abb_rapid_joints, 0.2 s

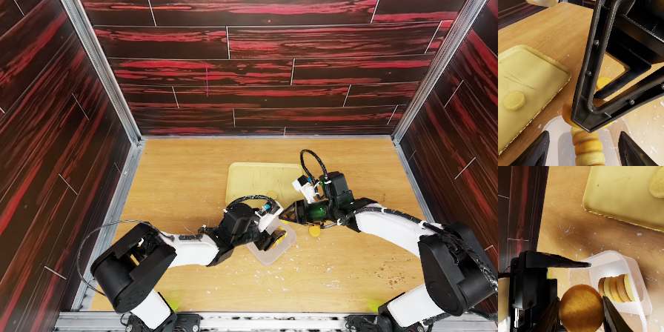R joints 24 89 48 -7 -43 30, 285 -45 129, 14 82 -56, 28 -57 -77, 41. L joints -45 92 34 29 12 6, 271 -14 103, 45 -75 -47, -85 -53 3, 64. Camera -116 57 885, 62 1 -78, 1 -100 -1
T_ROB_R: MoveAbsJ [24.2,89.0,47.7,-6.9,-43.0,30.4], vmax, fine, tool0;
T_ROB_R: g_MoveTo 40.5;
T_ROB_L: MoveAbsJ [-44.7,91.7,33.7,29.4,12.1,5.6], vmax, fine, tool0;
T_ROB_L: g_MoveTo 64.1;

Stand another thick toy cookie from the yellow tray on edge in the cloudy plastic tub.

T_ROB_R: MoveAbsJ [23.8,87.3,47.3,-6.0,-44.4,31.2], vmax, fine, tool0;
T_ROB_R: g_MoveTo 34.4;
T_ROB_L: MoveAbsJ [-44.8,91.3,35.3,34.9,13.6,5.9], vmax, fine, tool0;
